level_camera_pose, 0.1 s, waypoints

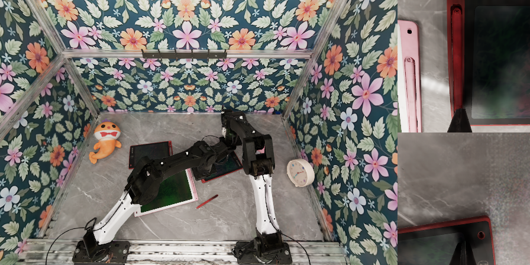R 153 880 592, 1 100 -3, 98 0 18, 0. L 14 869 448, -6 98 16, 94 0 35, 0. Camera 898, 0 78 63, 100 0 0
R538720398501600497598500518000 L503717362494598516594500535000

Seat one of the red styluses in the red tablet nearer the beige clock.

R538722397501600497598500518000 L502719364493599515594501535001
